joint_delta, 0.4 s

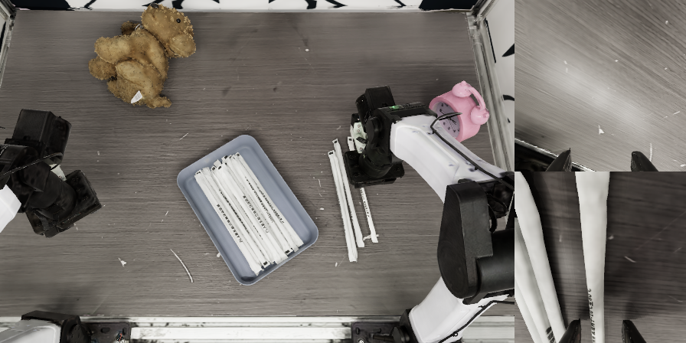R joints 10 109 68 -53 0 1, 311 -251 20, -6 -1 -100, 15 -99 0, 27. L joints -5 79 61 -70 -1 -39, 216 282 121, -2 0 -100, 55 -84 -1, 40. Camera 52 -29 843, 32 0 -95, 0 -100 0

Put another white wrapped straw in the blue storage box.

R502494477544492502499 L500500500500500500501
